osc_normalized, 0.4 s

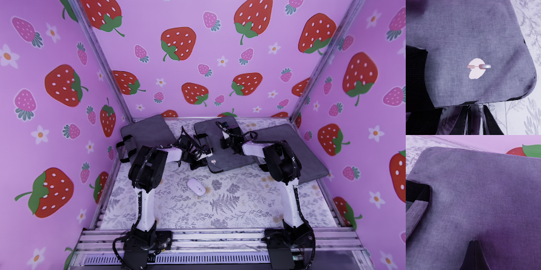R 534 -63 46, 71 32 -63, 41 -91 0, 0. L 377 56 20, 12 -69 -72, -98 -19 2, 17. Camera -123 63 879, 64 0 -77, -1 -100 -1

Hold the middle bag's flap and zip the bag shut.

[0.000, 0.000, 0.000, 0.008, 0.000, 0.000, 1.00, -0.105, -0.034, -0.003, 0.000, 0.000, 0.000, 0.64]
